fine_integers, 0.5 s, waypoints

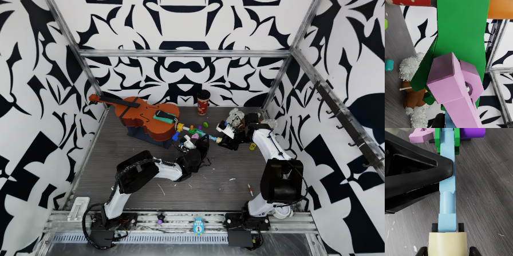R 342 -198 166, 25 68 -69, 92 -39 -4, 33. L 366 -123 170, 92 -39 0, -1 -3 100, 13. Camera -137 -39 897, 61 -1 -79, 0 -100 1
34228,-19784,16597,-21108,-13774,-8710,3296,36573,-12269,16963,13959,8910,9347,1322

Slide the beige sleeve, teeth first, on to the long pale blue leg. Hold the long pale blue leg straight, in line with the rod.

34758,-18692,16812,-21099,-13807,-8750,0,36581,-12297,16892,13916,8921,9384,0
